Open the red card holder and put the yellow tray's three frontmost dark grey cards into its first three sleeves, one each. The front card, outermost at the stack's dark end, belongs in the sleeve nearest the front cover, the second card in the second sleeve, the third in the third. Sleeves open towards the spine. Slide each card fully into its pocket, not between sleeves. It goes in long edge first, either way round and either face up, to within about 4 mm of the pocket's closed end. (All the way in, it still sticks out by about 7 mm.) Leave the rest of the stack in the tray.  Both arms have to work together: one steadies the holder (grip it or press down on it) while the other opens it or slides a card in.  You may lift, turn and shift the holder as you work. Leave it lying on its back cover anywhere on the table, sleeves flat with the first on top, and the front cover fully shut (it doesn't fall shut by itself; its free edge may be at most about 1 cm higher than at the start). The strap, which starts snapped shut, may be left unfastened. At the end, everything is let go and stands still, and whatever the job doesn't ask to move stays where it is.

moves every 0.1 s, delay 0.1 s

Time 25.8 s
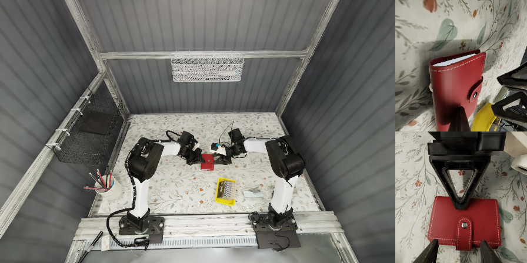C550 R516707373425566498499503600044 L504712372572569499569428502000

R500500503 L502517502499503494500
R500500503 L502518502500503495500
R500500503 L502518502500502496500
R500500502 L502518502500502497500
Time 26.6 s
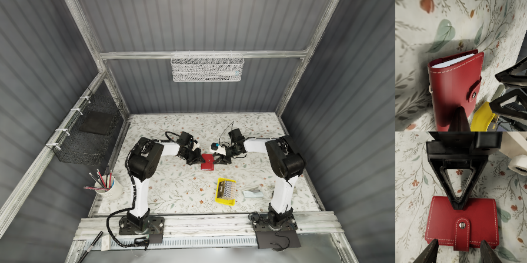C550 R516707373425566499500502600044 L504712372575566499566425502000

L501518501
L501518501
L501518501
R500498501 L501518501
R500498501 L501518501
L501518501
L501518501
L501518501
L501518501
L501518501
L501518501
L501518501
L501518501
L501518501
L501518501
L501518501
L501518501
R496502500500502500500 L501518501
R492505501500503500500 L501518501
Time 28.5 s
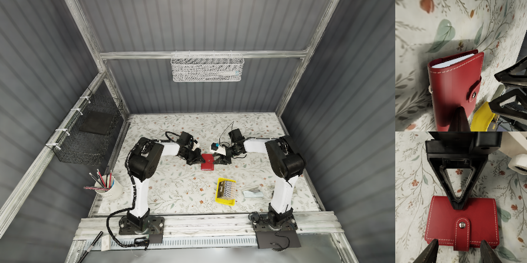C550 R516707373425566499501502600044 L504712372575566499566425502000

R490508501500504501500 L501518501
R492509500500503500500 L501518501
R495511500 L501518501
R495512501 L501518501
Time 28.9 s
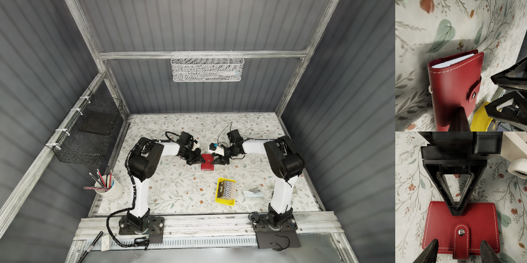C550 R513708374425566502503500600044 L504712372575566499566425502000

R496514499 L501518501
R497517497 L501518501
R499519497 L501518501
R500521496497501499500 L501518501
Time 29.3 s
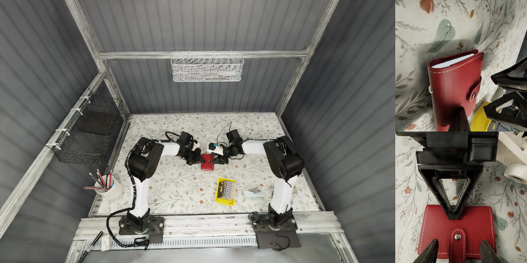C550 R512708374424565504504499600044 L504712372575566499566425502000

R500519496497501499495 L501518501
R500516496497501499495 L501518501
R500514497498500499491 L501518501
R500514497498500499493 L501518501
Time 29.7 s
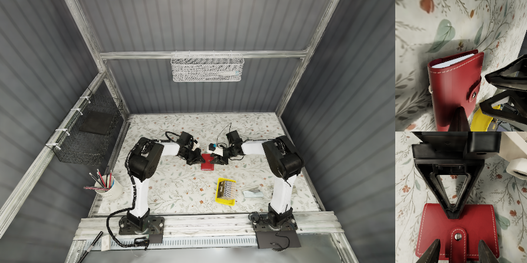C550 R512709374424565504504499600037 L504712372575566499566425502000

R500514496 L501518501
R500514496 L501518501
R500514496497500499500 L501518501
R500514496497500499500 L501518501
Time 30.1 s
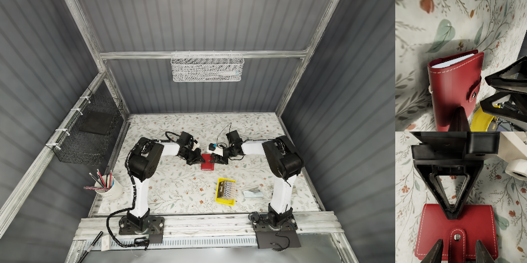C550 R512709375424565504504499600033 L504712372575566499566425502000

R500514496497500499495 L501518501
R500514496497500499495 L501518501
R500514496497500499495 L501518501
R500514496497500499500 L501518501
R500512496 L501518501
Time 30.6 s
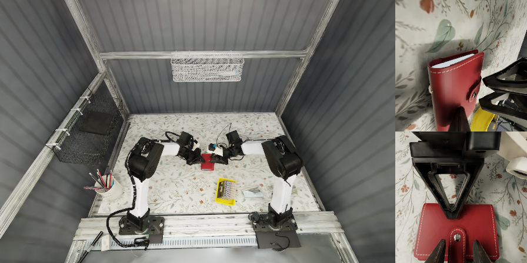C550 R512711374425566503504501600027 L504712372575566499566425502000

R500507497 L501518501
R500502499 L501518501
L501518501
R500501499500500500495 L501518501
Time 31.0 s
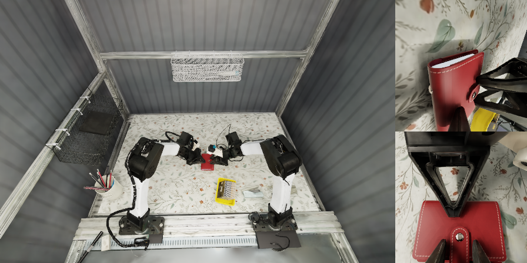C550 R512712374425566503504501600027 L504712372575566499566425502000

R500501499500500500495 L501518501
R500501498499500500494 L501518501
L501518501
L500518501
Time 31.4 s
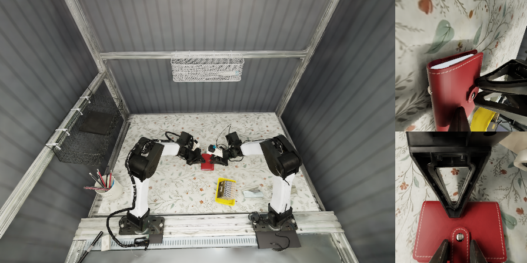C550 R512712374424565503504501600021 L504712372576565498565424502000

L499517502
L499518502
R500501499499500499495 L499518502
R500501499499500499505 L499518502
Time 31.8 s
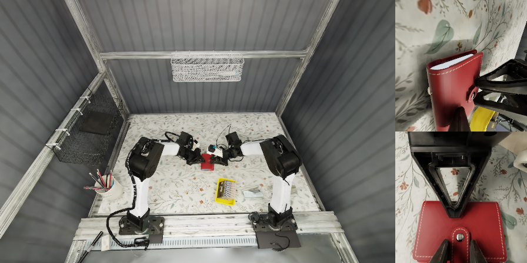C550 R512712374424565503504501600021 L504712372577564498564423502000

L499518502
L499518502
L499518502
L499518502
L499518502
L498518502
L498518502
L499518502
L499518502
L499518502
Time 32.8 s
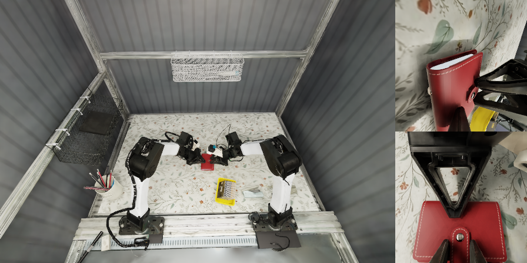C550 R512712374425566503504501600021 L504712372577564498564423502000

L499518502
R500494499 L498518502
R500487500 L498518502
R500481500 L499518502
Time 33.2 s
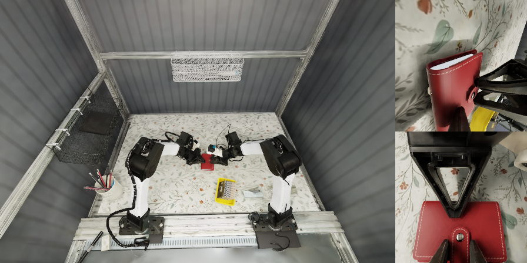C550 R512712374426567502504502600021 L504712372577564498564423502000

R500475500 L499518502
R500475500 L499518502
R499475500502500504500 L498518502
R498476500503499505500 L497518501
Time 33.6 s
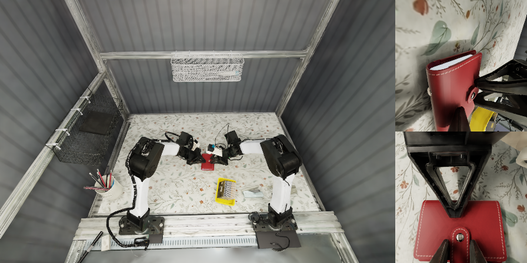C550 R513712374428569501505504600021 L505712372578563498563422501000

R498477500503499505500 L497518501
R498477500503499505500 L497518501
R498476500503499505500 L497518501
R498476500503499506500 L497518501
R498477501503499506500 L497518501
R497477500503499506500 L497518501
R497477501503499506500 L497518501
R497476501503499506500 L497517501
R497476501503499506500 L497517501
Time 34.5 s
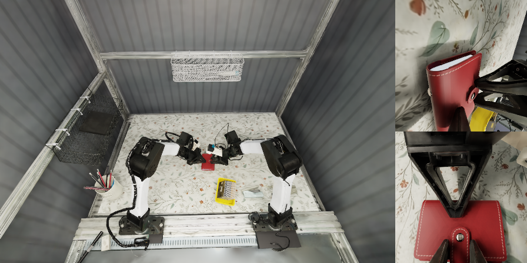C550 R513712374429570502506503600021 L505712372578563497563422500000

R497476501503499506500 L497517501499499503500
R497476501503499506500 L496517501499499503500
R497476501503499506500 L496517501499499503500
R497476501503499506500 L496517501499499503500
R496477501503498507500 L496518500499499503500
R496481501503498507500 L496518500499499504500
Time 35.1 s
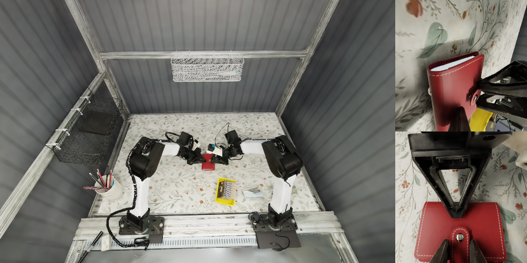C550 R513708373428569503506503600021 L505712373579561498561421500000

R496489501502498505500 L496518500499499504500
R496493501502498504500 L496519499499499505500
R496494501502498504500 L496519499498499505500
R496494501502498504500 L496519499498499505500
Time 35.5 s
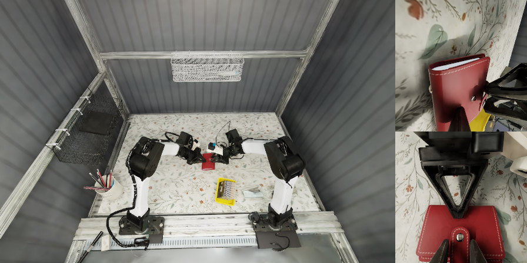C550 R513708374428569503507503600021 L505712373579561498561421500000

R496494501502498504500 L496519499498499505500
R496494501502498504500 L496519499498499505500
R496494501502498504500 L496519499499499505500
R497497501502498504514 L496519499499499505500
R498501501502499504500 L496519499498499505500
R501507501502500502509 L496518498498499504500
R506516503502502499500 L495517497498499504500
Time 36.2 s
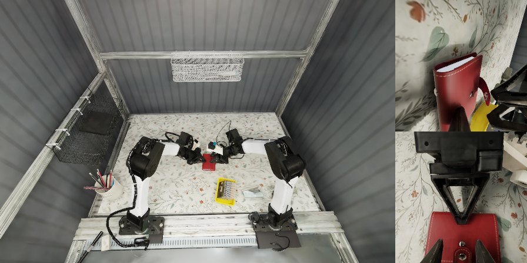C550 R511705373423564501504503600034 L505712373579562498562421499000

R516511503502503498500 L496517498498499504500
R525503504502503498500 L496517498497499504500
R529499504502503498500 L497512498498501504500
R529497503502502499500 L499507498498502504500
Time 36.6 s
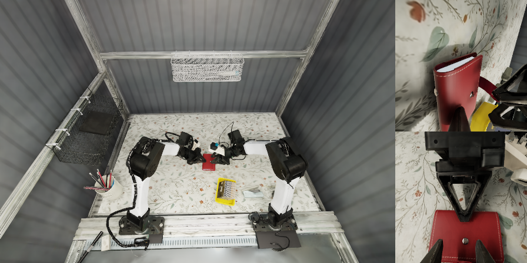C550 R516703373421561503506502600034 L505712373579562498562421499000

R525502498495505498500 L501502499497504504500
R522508494487509497500 L503498499497505504500
R522512492481513497495 L508498499498504504500
R522513491477516497495 L513498499499503503500
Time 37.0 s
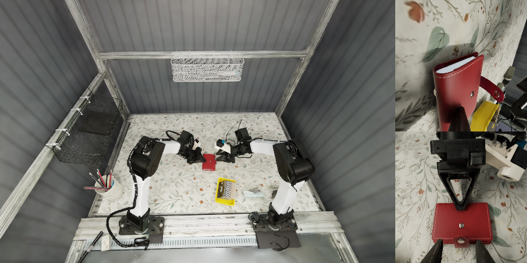C550 R521700372419559503512512599031 L506712374575566495566425499000

R521514492475518497493 L518497498
R519513493474518497495 L522497498500502501500
R517514493474518497494 L523497497
R517514493474519497500 L524497498
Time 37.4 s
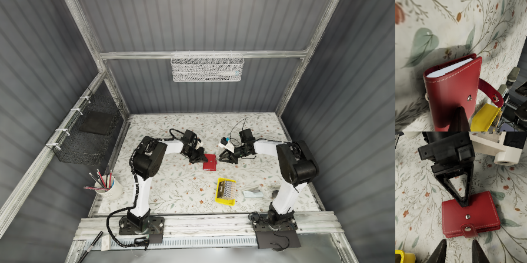C550 R525700371419558502525531592024 L510712373573568495568427497000

R517514492474519497495 L524498499498500500500
R517514493474519497500 L525499500499500501500
R517513494474519497495 L525501500
R517514493474519497500 L524502499499501501500
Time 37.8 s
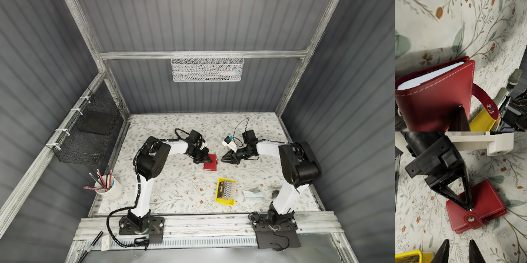C550 R528700369418557502538551577018 L516713373571570495570429497000

R517514493474518497495 L523505499498501501500
R517514493474518498500 L522509498498500502500
R517514493474518498495 L519512496498500502500
R517514492474518497500 L517515495497500503500
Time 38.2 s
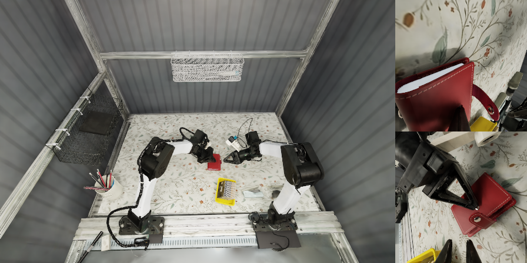C550 R532701367417556502549570552010 L521713374570571497571430496000

R516514491474518497500 L510505495497501504500
R517514491474518497500 L504496494497501504500
R515515491473518498500 L494487493497501505500
R514515492473518498500 L488478493497502504500
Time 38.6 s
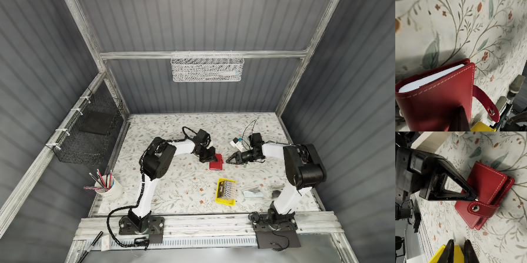C550 R536701365417555503554580526009 L522713374567574497574433497000

R509516493474518497495 L475474495497502507500
R506517494474517497495 L465469497498502509500
R505515496481513497500 L471469501500501506500
R502516499488509496500 L469465505503501504500
